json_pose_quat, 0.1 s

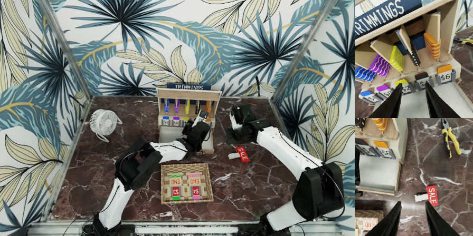R 363 -213 135, 43 4 -90, 8 -100 -1, 44. L 467 -48 115, 94 -10 -34, -21 -92 -32, 43. Camera -115 58 879, 62 -2 -78, -1 -100 2
{"right": {"position": [0.363, -0.213, 0.135], "rotation": [0.012, -0.974, -0.037, -0.223], "gripper": 0.044}, "left": {"position": [0.467, -0.048, 0.115], "rotation": [0.070, -0.798, 0.181, -0.570], "gripper": 0.043}}

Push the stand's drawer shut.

{"left": {"position": [0.475, -0.026, 0.157], "rotation": [0.124, -0.776, 0.277, -0.553]}}
